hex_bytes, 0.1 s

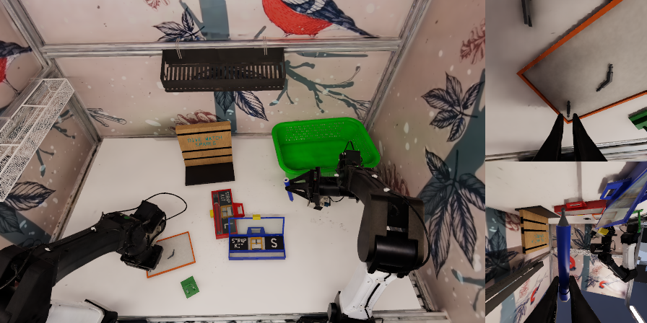R 137 706 482, -94 28 21, -22 2 -98, 13. L -291 846 293, -1 100 -1, 97 1 -24, 14. Camera 876, -1 77 63, 100 1 0

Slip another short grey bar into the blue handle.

800800800800800800FFF7FF805801800800800D15
